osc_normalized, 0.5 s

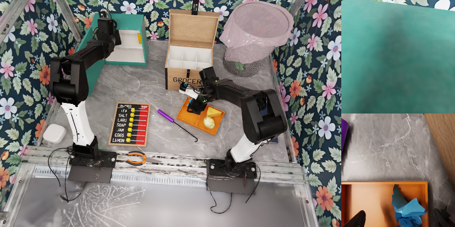R 291 -123 46, 17 42 -89, 92 -38 0, 84. L 580 308 182, 84 25 -48, 28 -96 0, 55. Camera -197 -49 878, 46 3 -89, 7 -100 0

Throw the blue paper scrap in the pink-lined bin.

[0.002, 0.001, 0.000, 0.000, 0.000, 0.000, -0.78, 0.000, -0.002, -0.001, 0.003, 0.000, 0.008, -0.08]
